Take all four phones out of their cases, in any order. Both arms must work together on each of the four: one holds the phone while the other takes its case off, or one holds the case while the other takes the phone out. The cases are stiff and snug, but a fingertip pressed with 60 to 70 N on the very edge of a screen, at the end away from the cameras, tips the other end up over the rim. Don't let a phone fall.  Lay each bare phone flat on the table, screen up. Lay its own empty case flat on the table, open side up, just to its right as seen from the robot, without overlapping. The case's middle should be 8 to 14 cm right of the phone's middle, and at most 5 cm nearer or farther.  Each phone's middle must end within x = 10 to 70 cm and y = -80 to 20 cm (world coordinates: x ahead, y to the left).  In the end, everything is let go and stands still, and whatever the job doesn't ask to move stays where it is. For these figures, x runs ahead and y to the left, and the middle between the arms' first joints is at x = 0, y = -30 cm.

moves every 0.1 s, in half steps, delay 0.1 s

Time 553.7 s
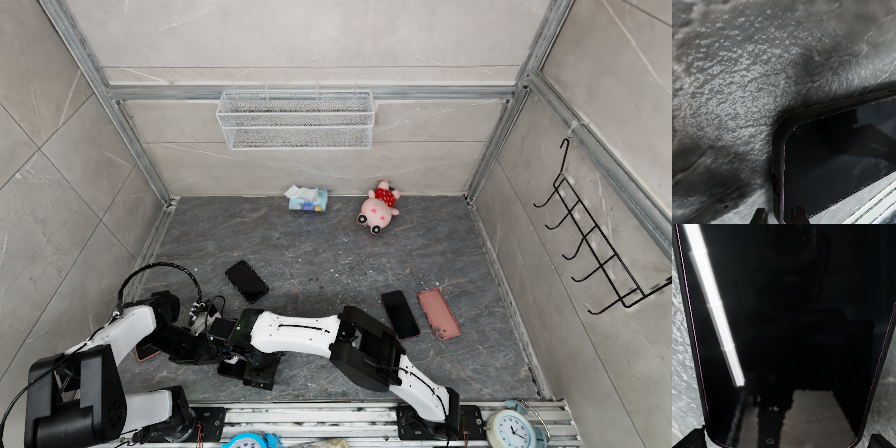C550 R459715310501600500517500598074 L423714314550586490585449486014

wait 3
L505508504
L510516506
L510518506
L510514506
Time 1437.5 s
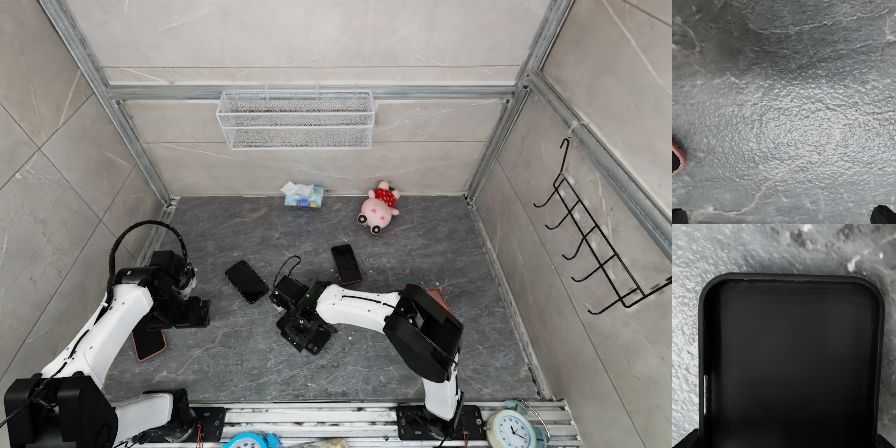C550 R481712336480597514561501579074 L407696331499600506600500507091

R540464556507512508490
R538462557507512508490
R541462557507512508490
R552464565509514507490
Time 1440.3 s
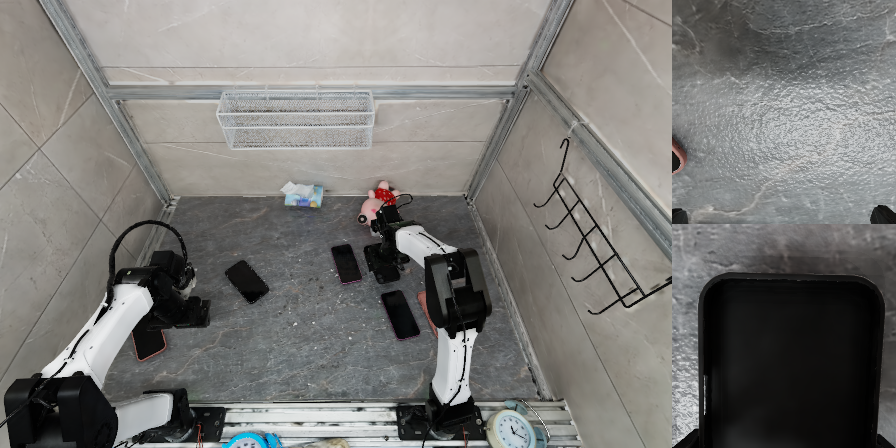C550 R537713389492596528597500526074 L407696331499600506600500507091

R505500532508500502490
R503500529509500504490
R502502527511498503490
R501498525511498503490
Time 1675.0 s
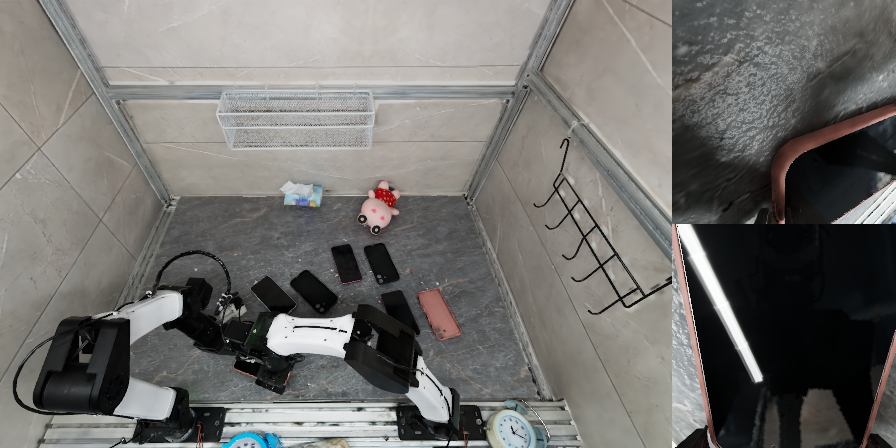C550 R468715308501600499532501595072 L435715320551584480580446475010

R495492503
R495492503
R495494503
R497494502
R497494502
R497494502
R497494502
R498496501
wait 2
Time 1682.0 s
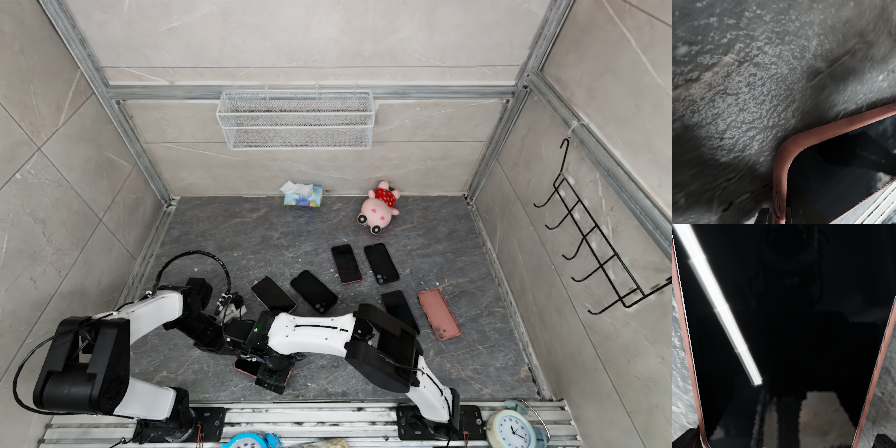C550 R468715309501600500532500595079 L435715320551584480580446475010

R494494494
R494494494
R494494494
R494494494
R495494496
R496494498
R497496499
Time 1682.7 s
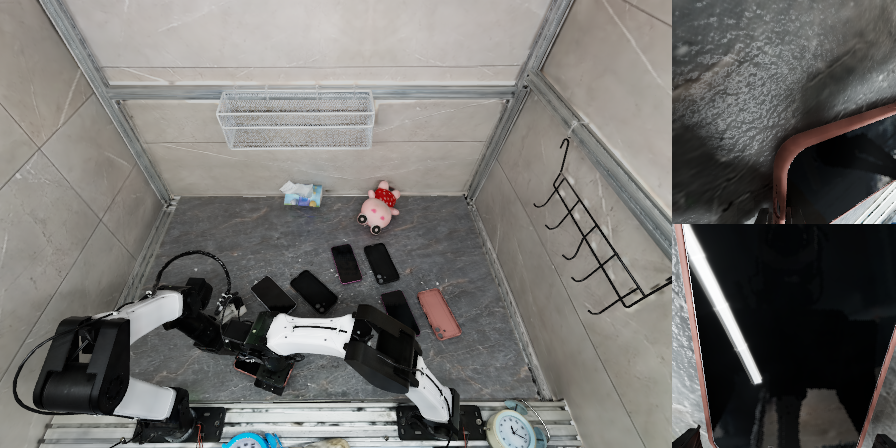C550 R468715308501600500532500595079 L435715320551584480580446475010

hold
R499498503501500502492
R499498503501500502492
R500498504501500502495
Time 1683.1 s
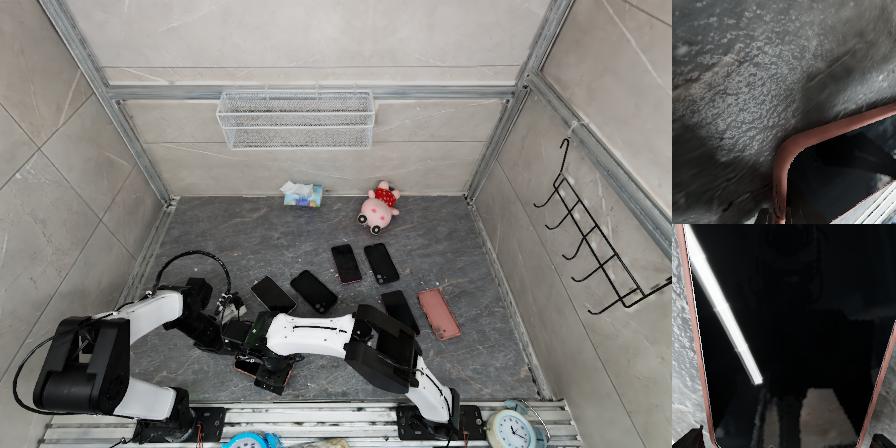C550 R468715308501600500532500595072 L435715320551584480580446475010

R500498504
R500498504
R501498506
R501498506
R500498504
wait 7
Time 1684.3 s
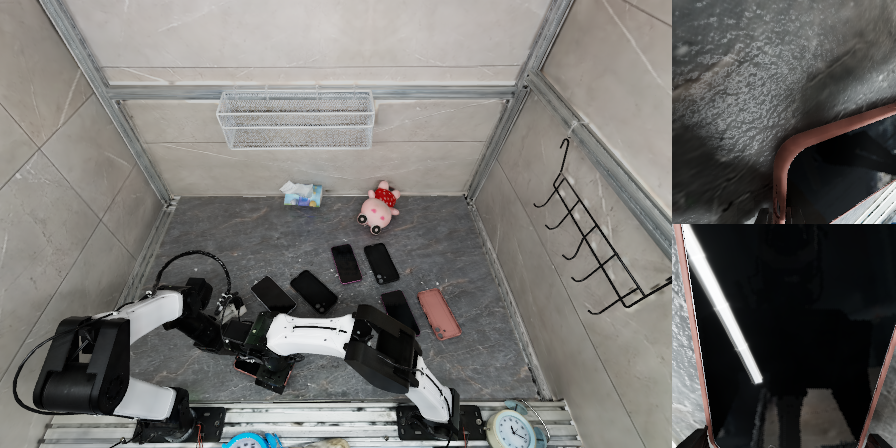C550 R468715308501600499532500595072 L435715320551584480580446475010

R501496502
R501496502
R499496503
R498496501
R498496501
R498496501
R498496501
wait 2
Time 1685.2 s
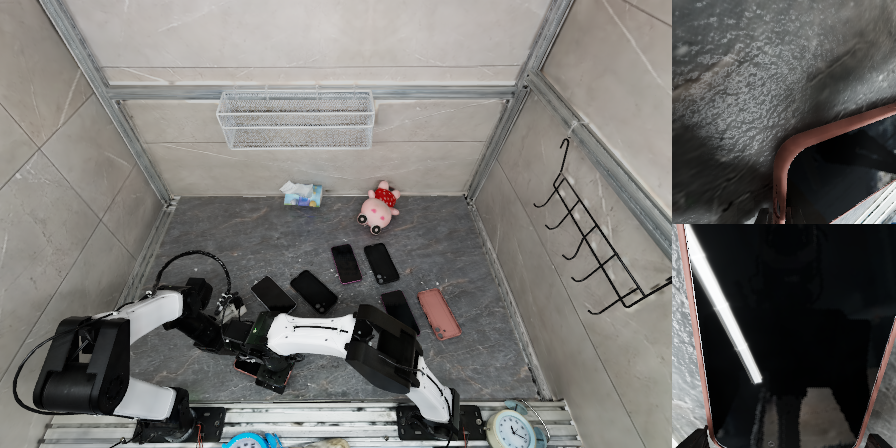C550 R468715308501600500532500595072 L435715320551584480580446475010

hold
R500500500500504500500
R499500498500506500500
R499500498500506500500
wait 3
R499500498500504500507
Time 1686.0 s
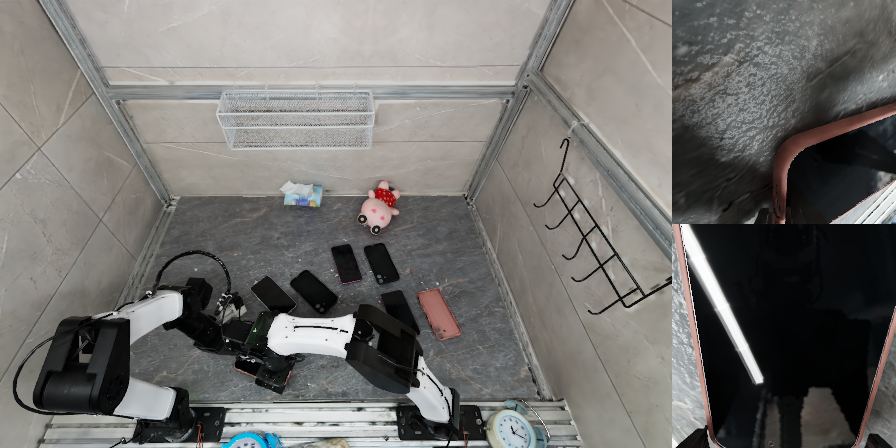C550 R468715308501600500534500594072 L435715320551584480580446475010

R500500500500502500507
R500500500500500500505
hold
hold
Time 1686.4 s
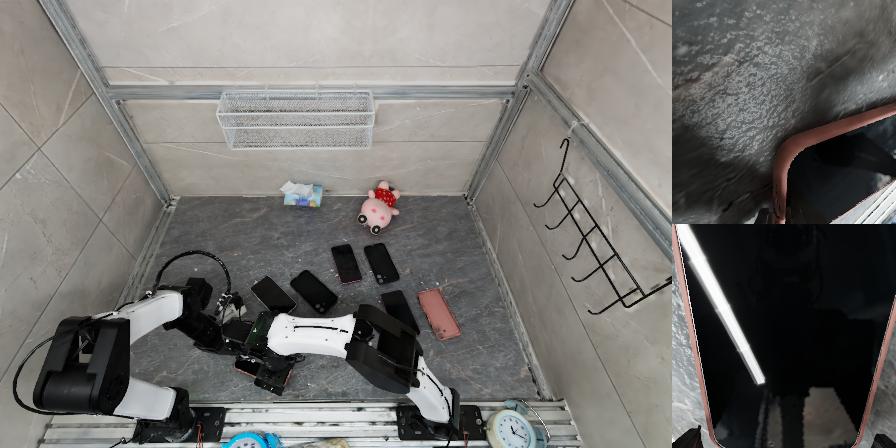C550 R468715308501600500535500594078 L435715320551584480580446475010

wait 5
R499500498500500500493
R500500500500500500493
R500500500500500500495
hold
hold
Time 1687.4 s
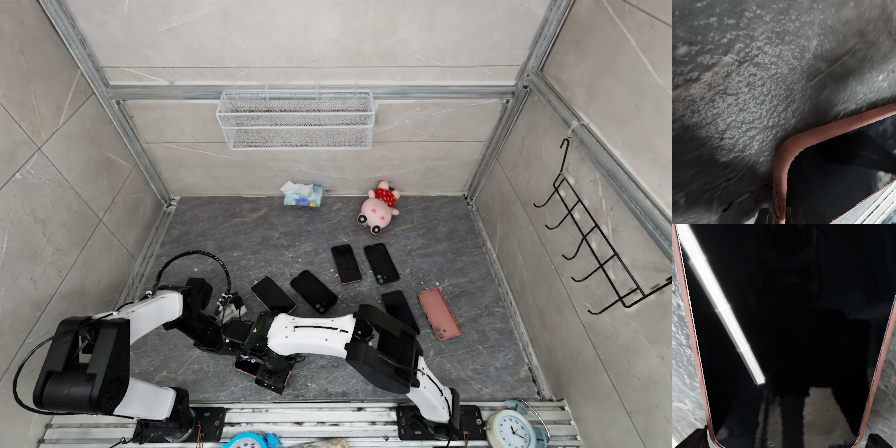C550 R468715308501600500535500594072 L435715320551584480580446475010

hold
hold
hold
hold
hold
R499500498
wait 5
R498500501500502500508
R498500501500502500508
R498500501500502500505
hold
hold
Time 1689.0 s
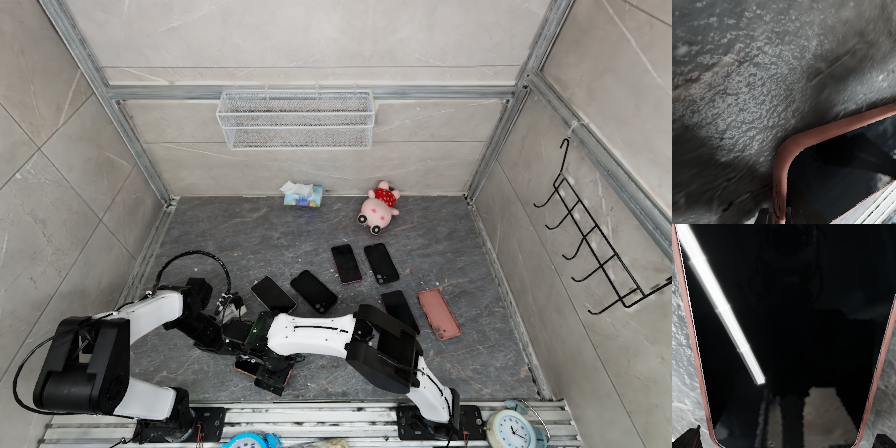C550 R468715308501600500535500594079 L435715320551584480580446475010

hold
hold
hold
hold
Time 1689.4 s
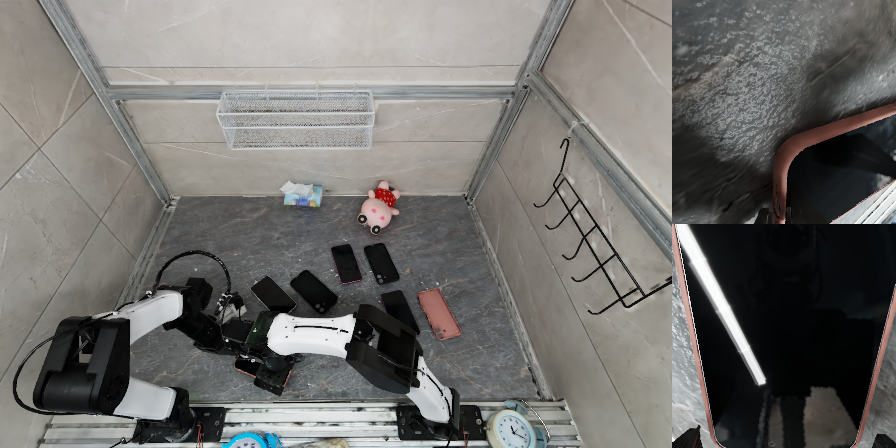C550 R468714309501600500535500594079 L435715320551584480580446475010

hold
R500502500500500500493
R502502499500500500493
R502502499500500500495
hold
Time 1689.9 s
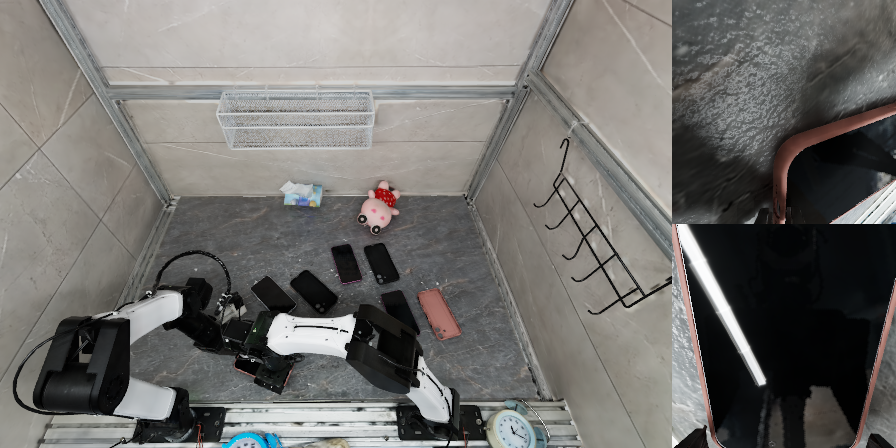C550 R468714309501600500535500593072 L435715320551584480580446475010

hold
hold
hold
hold
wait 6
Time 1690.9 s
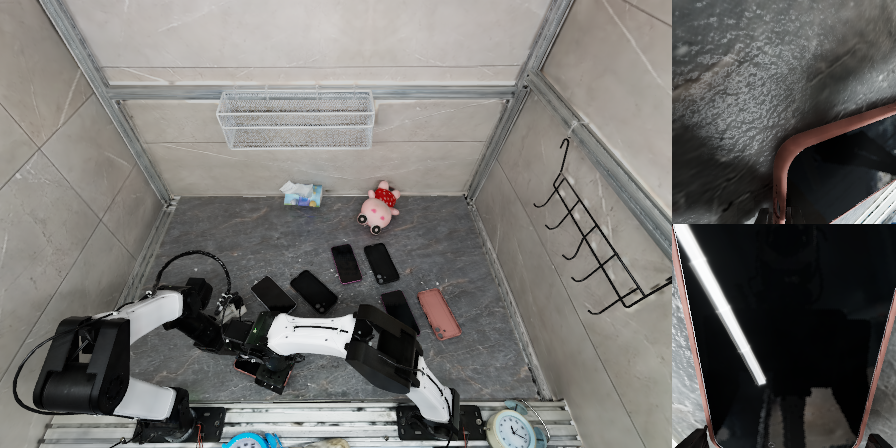C550 R468715308501600500536500593072 L435715320551584480580446475010

hold
hold
hold
hold
hold
hold
hold
hold
R499498498
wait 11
R497500499
hold
hold
hold
hold
R497500499500500500508
R497500499500500500508
R497500499500498500505
hold
hold
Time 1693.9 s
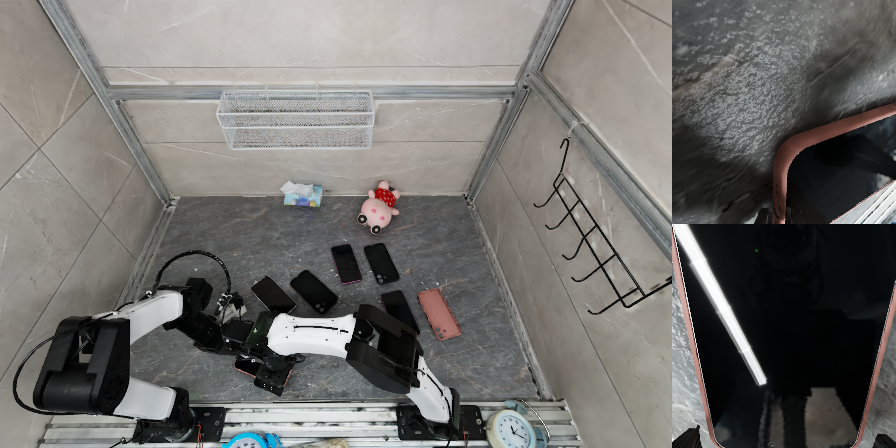C550 R468714308501600500536500593079 L435715320551584480580446475010

hold
hold
hold
hold
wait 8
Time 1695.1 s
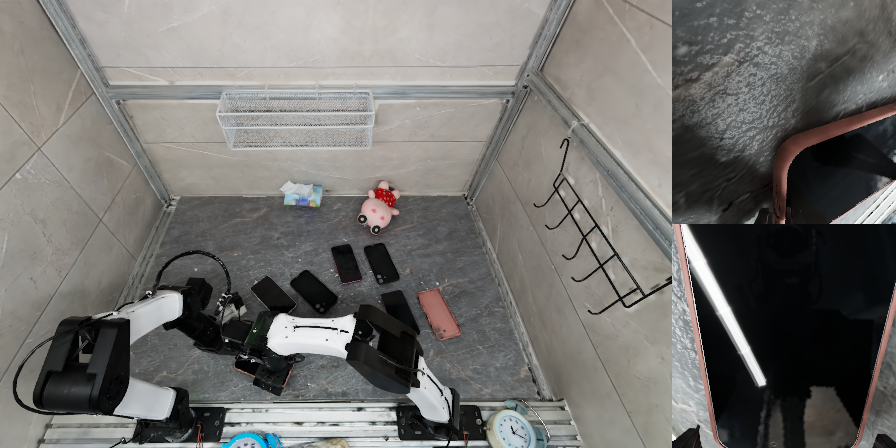C550 R468714308500600500535500594079 L435715320551584480580446475010

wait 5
R500502500500500500492
R500502500500502500492
R502502499500500500495
R502502499
hold
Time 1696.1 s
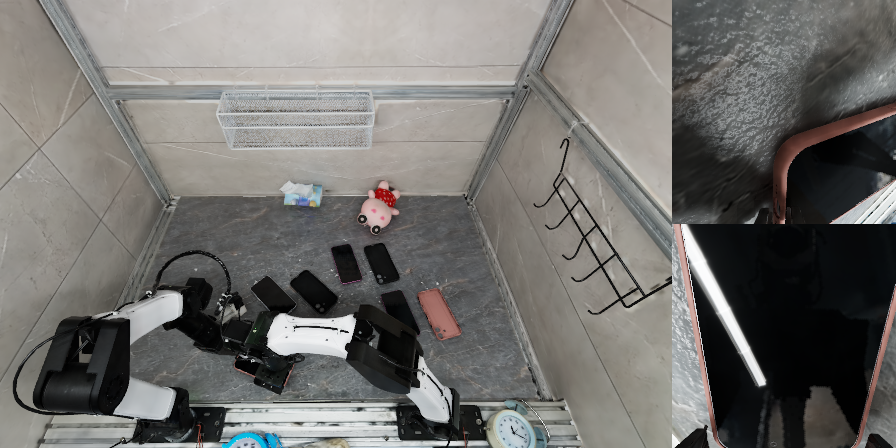C550 R468714308500600500535500594072 L435715320551584480580446475010

R503502501
R504502500
R504502500
R504502500
R504502500
R504502500
R504502500
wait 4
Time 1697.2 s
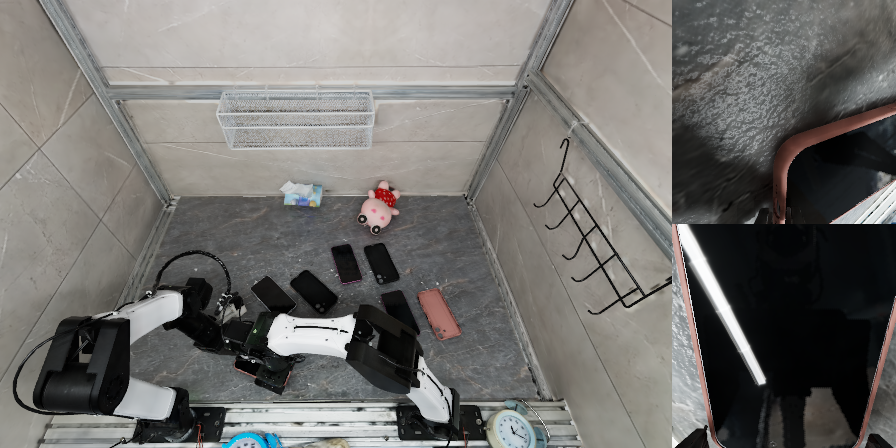C550 R468715308501600500535500594072 L435715320551584480580446475010

hold
R498502501
R499504503
R499508503
R499510503
R501514502499502498500
R504518500498502497500
R506520499
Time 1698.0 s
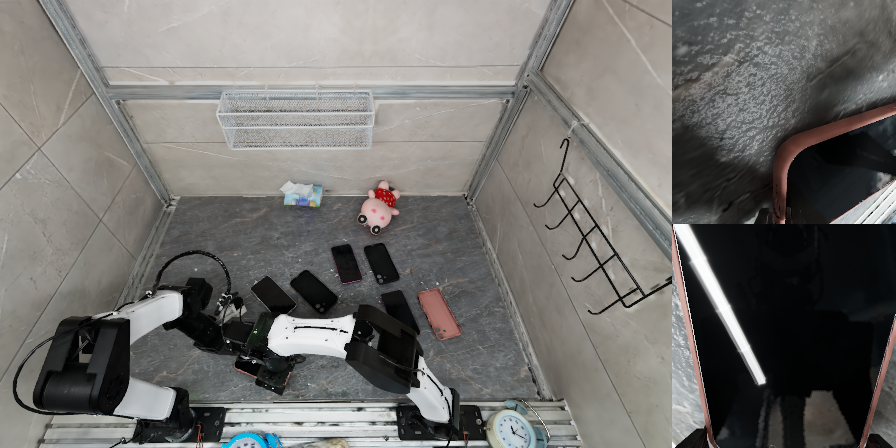C550 R468715308501600500535500594072 L435715320551584480580446475010

R509526499499502494500
R512530497498502492500
R514534496497502490500
R514532496497502490500
R515532498497502490500
R513532499497502490500
R513532499497502490500
R514532496497502490500
R514532496497500490500
R514532496497500490500
R514532496497502490500
R514532496497502490500 L503500501500502500500
R514532496497502490500 L507500500500504500500
R514532496497502490500 L507500500
R514532496497502490500 L505500501
R512532497497502490500 L502500503
R514532496497502490500 L502500503
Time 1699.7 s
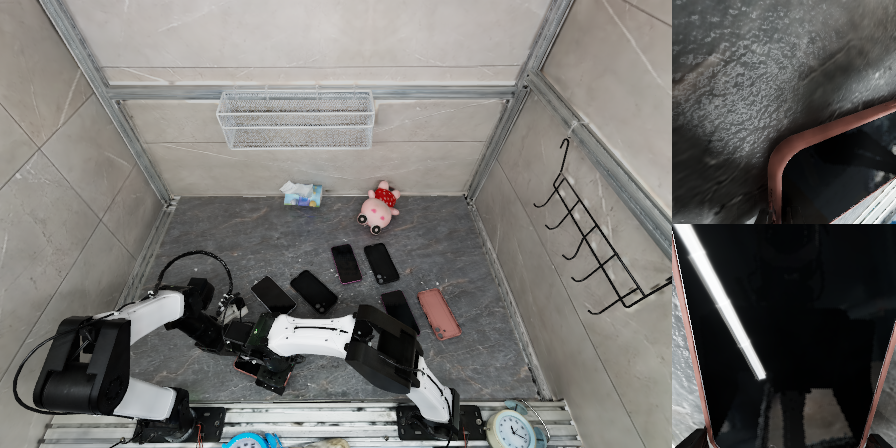C550 R468715308501600500535500594072 L436715319550584479579446473010

R514532496497502490500 L502500503
R514532496497502490500 L501500506
R515532498497502490500 L501500506
R513532499497502490500 L501500506
R514532496497502490500
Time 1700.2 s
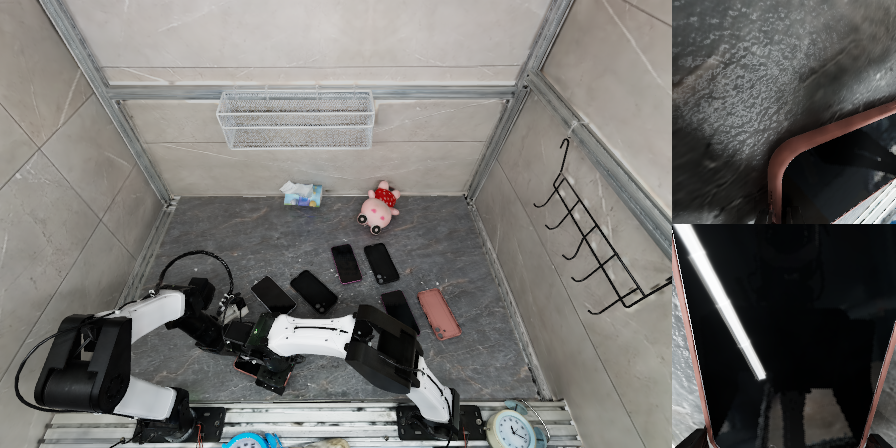C550 R468715308501600500535500594072 L436715319550584479580446473010

R514532496497502490500
R514532496497502490500
R512532497497502490500
R514532496497502490500 L502502496498502501500
R514532496497502490500 L507504491496506500500
R514532496497502490500 L506506490494506501500
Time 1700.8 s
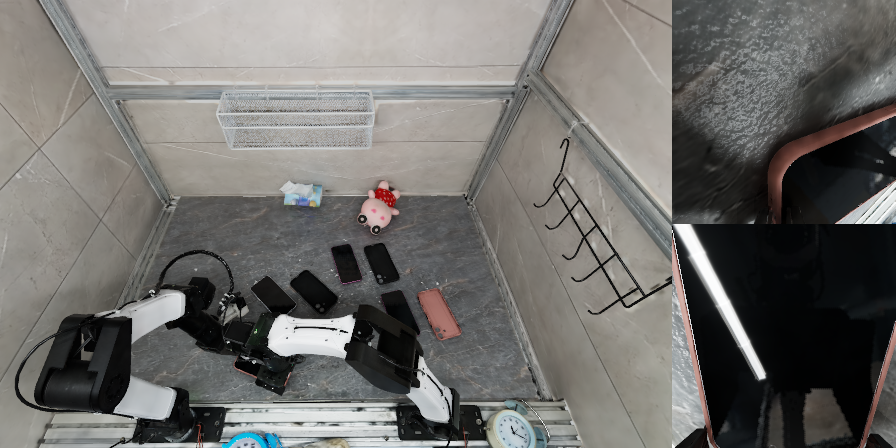C550 R468715308501600500535500594072 L436716319550584479579446473010

R515532498497502490500 L502508492494502501500
R513532499497502490500 L501508486494502501500
R515532498497502490500 L501510481491502501500
R514532496497500490500 L500512472489504502500
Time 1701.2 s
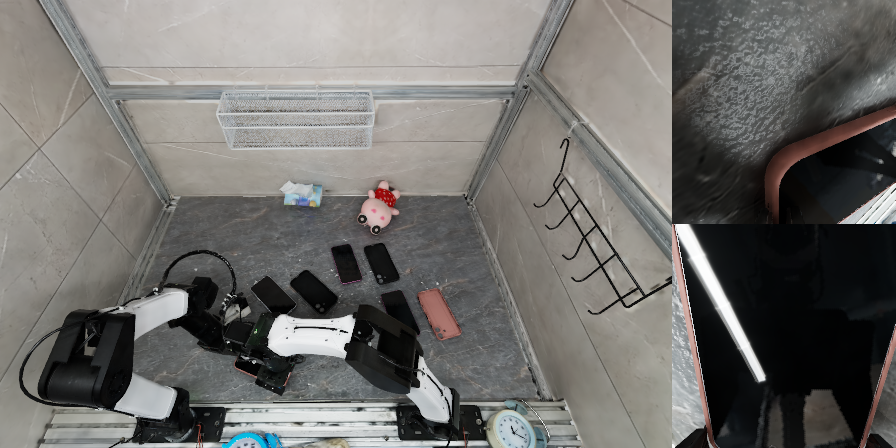C550 R468715308501600499535500594072 L437716319550584477579446473010

R514532496497500490500 L501516462485504502500
R514532496498500489500 L500518465488504503500
R514532496498502489500 L500520468489504502500
R515532498497502490500 L500526472492506502500
R515532498497502490500 L499532475495506503500
R515532498497502490500 L499536478496508505500
R514532496497502490500 L500542479499508505500
R514532496497502490500 L499546482501508506500
R514532496498502489500 L498552485502510508500
R515532498498502489500 L498552485502510508500
R515532498497502490500 L498550485504510507500
R515532498497502490500 L499548487504510507500
R515532498497502490500 L499548487504510507500
R514532496497502490500 L499548487504510507500
R514532496497502490500 L499548487504510507500
R514532496498502489500 L499548487504510507500
R515532498497502490500 L499548487504510507500
R515532498497502490500 L499548487504510507500
R515532498497502490500 L499548487504510507500
R514532496498500489500 L499548487504510507500
R514532496497502490500 L499548487504510507500
R515532498497502490500 L499548487504510507500
R515532498497502490500 L499548487504510507500
R515532498498502489500 L499548487506510506500
R514532496498500489500 L499548487504510507500
R515532498497502490500 L499548487504510507500
R515532498497502490500 L498548489506510506500
R515532498497502490500 L499548487504510507500
R514532496497500490500 L499548487504510507500
R514532496497502490500 L499548487504510507500
R514532496498502489500 L499548487504510507500
R514532496498502489500 L499550487505510509500
R515532498497502490500 L497552488505510509500
R515532498497502490500 L497552488505510509500
R515532498497502490500 L497550488505510509500
R514532496497502490500 L497550488505510509500
R515532498497502490500 L497550488507510508500
R515532498498502489500 L497550488507510508500
R514532496498502489500 L498550489507510508500
R514532496497500490500 L498550492507510508500
R515532498497502490500 L498550492507510508500
R515532498497502490500 L498550492507510508491
